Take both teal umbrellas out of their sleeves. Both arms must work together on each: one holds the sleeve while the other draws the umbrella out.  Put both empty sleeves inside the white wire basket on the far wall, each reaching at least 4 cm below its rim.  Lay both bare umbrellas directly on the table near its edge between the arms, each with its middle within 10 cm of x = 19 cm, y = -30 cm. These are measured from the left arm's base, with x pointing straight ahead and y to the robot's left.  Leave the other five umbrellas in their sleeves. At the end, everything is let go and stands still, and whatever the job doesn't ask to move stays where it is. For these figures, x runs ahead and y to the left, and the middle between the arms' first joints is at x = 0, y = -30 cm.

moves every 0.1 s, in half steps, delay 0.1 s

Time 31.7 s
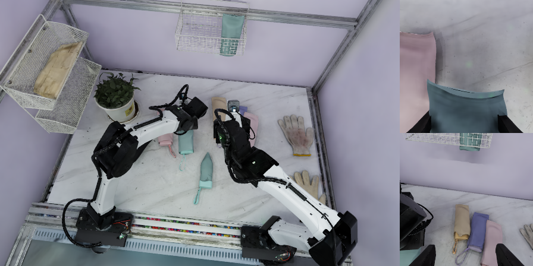C561 R525671363502537593600493501061 L484726391494584553599501510054

R480560442480512498500 L500508498
R476564448479512496500 L500506498
R475564450479514494500 L500506498
R473558453481514496500 L502504498
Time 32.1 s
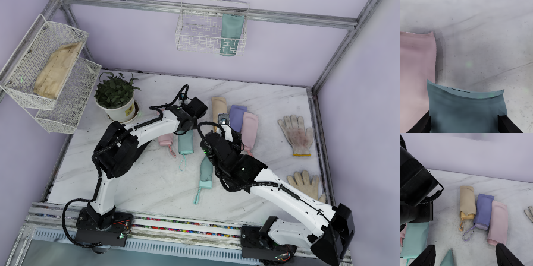C561 R519682354504548588600491500061 L484727391493584553599502510054

R471548455484514498500
R469540457484514502500
R469538457486512501500
R469540457486512499500
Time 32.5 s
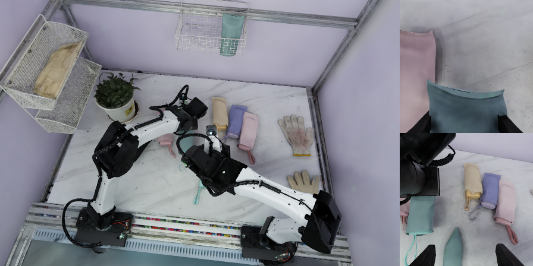C561 R512693347508558581599489499061 L484727391493585553599502510054

R467544455486510497500
R465544457484510498500
R461546458484510500500
R458548464486508499500
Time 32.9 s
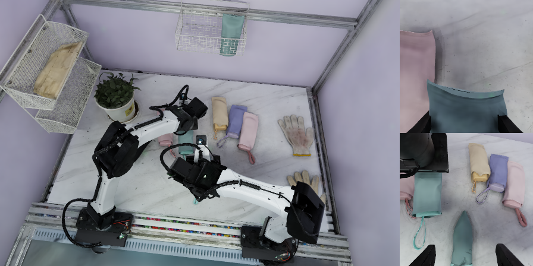C561 R506702341511565575599487496061 L484727390493585553600502510054

R454550467486506501500
R451552475488506501500
R446552484492504501500
R447546491
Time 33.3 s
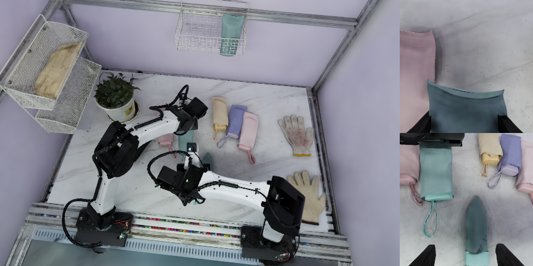C561 R498712337514570570599486494061 L484727390493585553600502510054

R449540497
R454528501
R464512502
R468506501
